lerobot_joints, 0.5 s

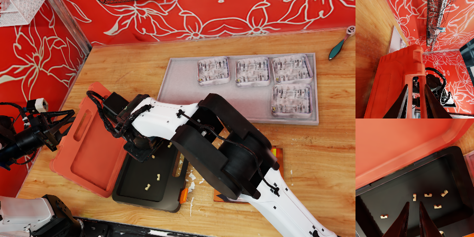R joints 63 129 102 -45 -1 -1, 242 142 48, 15 29 -95, 88 -47 -1, 21. L joints 44 70 36 -44 82 -3, 250 309 195, 70 -71 -13, -1 -19 98, 32. Camera -92 -191 705, 53 32 -79, 19 -95 -26
{"right_j1.pos": 62.5, "right_j2.pos": 128.6, "right_j3.pos": 102.0, "right_j4.pos": -44.5, "right_j5.pos": -0.5, "right_j6.pos": -0.8, "right_grip.pos": 22, "left_j1.pos": 43.9, "left_j2.pos": 69.7, "left_j3.pos": 35.9, "left_j4.pos": -44.2, "left_j5.pos": 82.0, "left_j6.pos": -3.5, "left_grip.pos": 34}

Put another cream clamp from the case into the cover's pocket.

{"right_j1.pos": 62.9, "right_j2.pos": 129.2, "right_j3.pos": 97.2, "right_j4.pos": -38.3, "right_j5.pos": 0.0, "right_j6.pos": 0.3, "right_grip.pos": 24, "left_j1.pos": 43.9, "left_j2.pos": 69.7, "left_j3.pos": 35.9, "left_j4.pos": -44.2, "left_j5.pos": 82.0, "left_j6.pos": -3.5, "left_grip.pos": 35}
